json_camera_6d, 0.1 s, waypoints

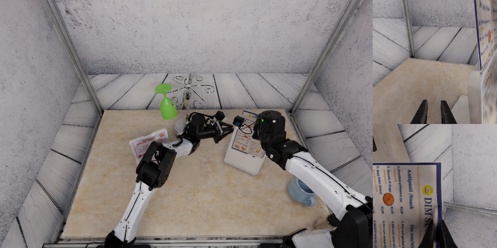R 300 -23 826, 16 -47 87, 16 -86 -49, 8. L 209 22 968, 97 -13 20, 23 72 -66, 16. Camera 903, 0 -66 -75
{"right": {"position": [0.300, -0.023, 0.826], "rotation": [-0.974, -0.219, 0.060, 0.162, -0.856, -0.491], "gripper": 0.008}, "left": {"position": [0.209, 0.022, 0.968], "rotation": [0.055, -0.683, -0.729, 0.230, 0.719, -0.656], "gripper": 0.016}}

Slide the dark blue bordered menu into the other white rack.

{"right": {"position": [0.295, -0.002, 0.835], "rotation": [-0.970, -0.235, 0.054, 0.177, -0.845, -0.505], "gripper": 0.000}, "left": {"position": [0.209, 0.023, 0.969], "rotation": [0.052, -0.681, -0.730, 0.224, 0.721, -0.656], "gripper": 0.015}}
